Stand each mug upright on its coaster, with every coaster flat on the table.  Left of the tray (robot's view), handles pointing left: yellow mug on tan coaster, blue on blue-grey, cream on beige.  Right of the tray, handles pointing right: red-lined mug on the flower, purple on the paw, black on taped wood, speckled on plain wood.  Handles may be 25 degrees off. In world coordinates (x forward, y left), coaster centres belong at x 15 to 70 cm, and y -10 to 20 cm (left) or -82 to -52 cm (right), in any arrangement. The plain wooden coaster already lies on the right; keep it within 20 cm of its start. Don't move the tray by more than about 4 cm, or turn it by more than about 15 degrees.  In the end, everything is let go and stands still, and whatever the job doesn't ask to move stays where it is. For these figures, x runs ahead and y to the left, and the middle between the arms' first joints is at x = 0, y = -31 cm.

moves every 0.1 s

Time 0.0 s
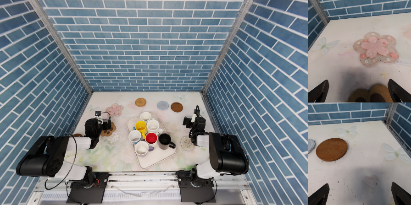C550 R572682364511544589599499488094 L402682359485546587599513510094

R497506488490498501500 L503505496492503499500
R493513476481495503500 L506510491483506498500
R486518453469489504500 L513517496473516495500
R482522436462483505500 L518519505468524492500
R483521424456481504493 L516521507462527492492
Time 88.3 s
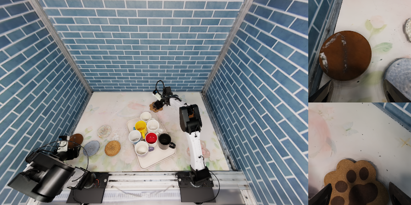C550 R504691407447573543563501578086 L363692308490572569599500513079

R500502499 L477508493501497498500
L491505499502499497500
L495501502
L496497504
L497496504
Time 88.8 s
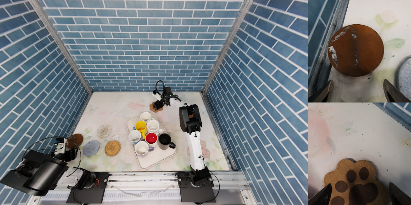C550 R504691407447573543563501578086 L360695306489572568599500516079

L498497504
L498497504502502499500
L499498503
L500498502
hold
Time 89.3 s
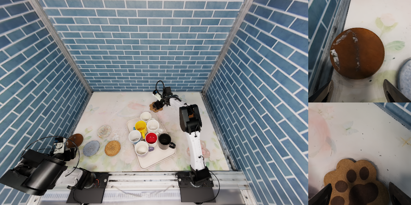C550 R504691407447573543563501578086 L359694307490571570599500515079

hold
L502501500
L502502499
L502501499
hold
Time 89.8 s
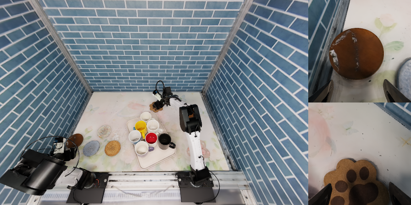C550 R504691407447573543563501578086 L359694307490571570599499515079

hold
hold
hold
R495503502498501499500 L496504499500500503500
R489507504 L493507499501500507500
R482509508 L492512499501500506500
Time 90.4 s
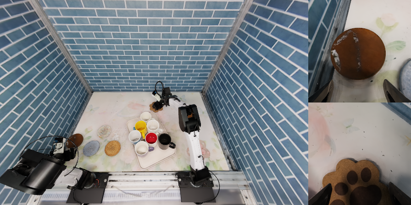C550 R502695407447574541563502578086 L358694307489571570599501515079

R478505512499500499500 L496516499501499504500
R477500515 L500517499
R477499516500500500500 L502515499500500501500
R481504512 L500510504500498499500
R485505511500500500500 L498507507499496498500
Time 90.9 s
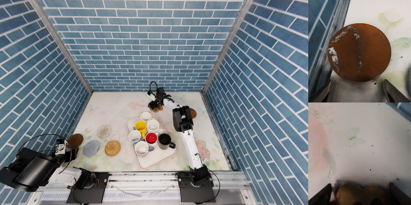C550 R492699412447574540561501579086 L358698308489569571599501515079

R492503509502500501500 L498506514498496498500
R496502508503500501500 L498504521497497499500
R498505506 L501503527497500499500
R499508504501501501500 L504502530496503499500
R509514496496502497500 L505501533498505500500
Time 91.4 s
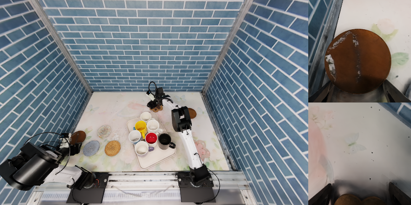C550 R490699414445572542561499580086 L360698319495570571600499508079

R518520489491504493500 L505500535499506501500
R528521485489506489500 L506499538502507502500
R537522481486508487500 L507497540504508502500
R550530469479510481500 L509496542506511502500
R560536458474511475500 L511496543507513502500
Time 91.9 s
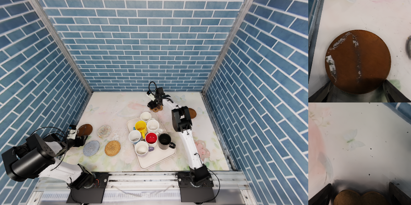C550 R492699413449575542563500578086 L366698334507568573600499492079

R564534456473512475500 L515497543508517501500
R566533455474512476500 L520498543508521500500
R568534449472512476500 L524500539506524498500
R569536442470512476500 L528502535505528497500
R566534441471512477500 L529503528503527497500
